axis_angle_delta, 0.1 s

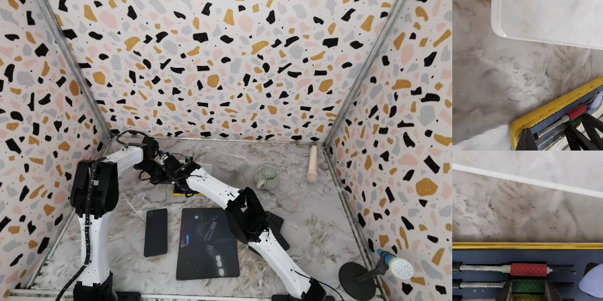R 417 94 29, 44 2 -90, 4 -100 0, 29. L 447 172 25, 4 -56 -83, 4 -83 56, 0. Camera -99 -40 831, 68 -1 -74, 1 -100 3

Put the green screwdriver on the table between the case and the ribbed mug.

right position: 0.1 0.1 1.3; rotation: 0.48 -0.47 -0.74 0.6; gripper: 2.3
left position: -0.3 0.4 -0.9; rotation: 0.91 0.41 0.00 2.2
